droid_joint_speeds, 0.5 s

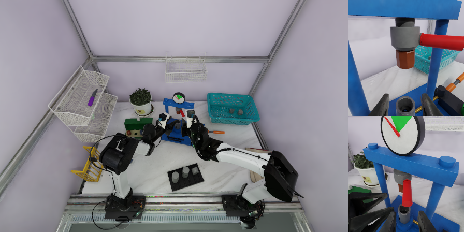R joints 50 87 55 19 32 7, 363 -13 249, 94 29 -20, 29 -96 0, 29. L joints -23 107 40 69 21 0, 417 58 177, 71 -70 4, -70 -72 -1, 39. Camera -117 57 869, 63 -1 -77, -1 -100 0

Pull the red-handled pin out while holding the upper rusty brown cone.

[-0.09, 0.19, 0.14, 0.07, -0.09, -0.02, 0.69, -0.08, 0.15, 0.31, -0.15, -0.07, 0.00, 0.56]
